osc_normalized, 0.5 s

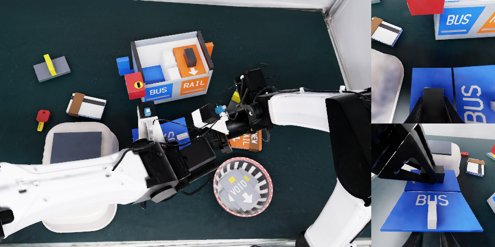R 272 -75 66, -15 92 -37, 99 17 1, 20. L 253 15 81, 67 13 -73, 17 -99 -1, 22. Camera 1 2 714, 43 -10 -90, -5 -99 9

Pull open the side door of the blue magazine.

[-0.005, 0.011, 0.029, -0.002, 0.002, -0.002, 0.56, 0.002, -0.004, 0.004, -0.001, -0.001, -0.002, 1.00]
